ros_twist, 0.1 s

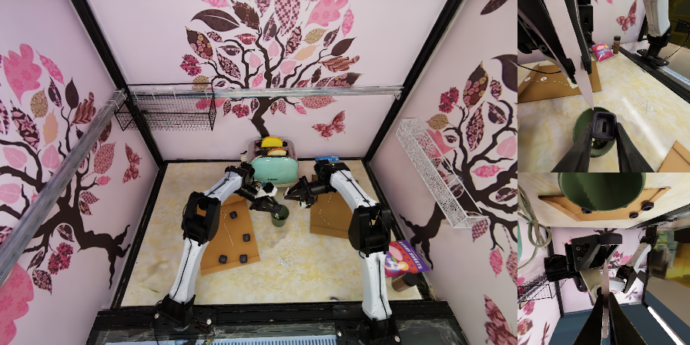R 407 -33 202, -24 95 -22, -97 -24 1, 9. L 396 15 130, -27 -88 -38, -96 30 0, 30. Camera -85 39 907, 65 5 -76, 8 -100 0

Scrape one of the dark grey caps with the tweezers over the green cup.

right_twist: {linear: {x: -0.001, y: 0.003, z: 0.009}, angular: {x: 0.00, y: 0.00, z: 0.00}}
right_gripper: {position: 0.000}
left_twist: {linear: {x: 0.000, y: 0.000, z: 0.000}, angular: {x: 0.00, y: 0.00, z: 0.00}}
left_gripper: {position: 0.020}
